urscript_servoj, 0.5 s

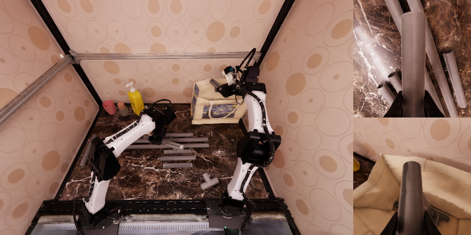R joints -9 116 127 -49 -32 -23, 545 -346 321, 76 36 -54, 42 -91 -1, 32. L joints -45 125 119 -83 -10 -109, 327 30 135, 13 11 -99, 90 -42 7, 26. Camera -55 -51 795, 64 -4 -77, -6 -100 1
servoj([-0.1573, 2.0296, 2.2087, -0.8543, -0.5633, -0.4049]) # right
rq_move(170) # right
servoj([-0.7886, 2.1816, 2.0812, -1.4506, -0.1743, -1.9081]) # left
rq_move(184) # left

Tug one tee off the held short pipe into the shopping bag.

servoj([-0.1460, 2.0443, 2.1771, -0.7597, -0.5173, -0.3812]) # right
rq_move(255) # right
servoj([-0.7957, 2.2294, 2.1373, -1.5153, -0.2243, -1.9791]) # left
rq_move(255) # left
